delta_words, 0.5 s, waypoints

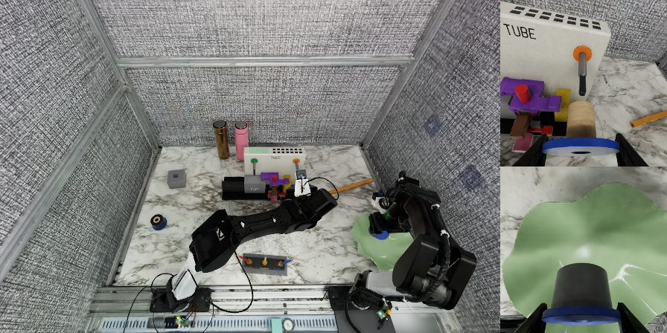R 477 776 323, 5 100 1, 100 -5 3, 62. L 187 698 461, 9 41 91, 98 -18 -1, 61. Camera 887, 0 78 63, 100 1 0

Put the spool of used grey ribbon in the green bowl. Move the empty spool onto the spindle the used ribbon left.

R right 14 down 54 near 12 tipnear 5 ccw 3 tipleft 2 close 41 L right 1 tipaway 0 close 41
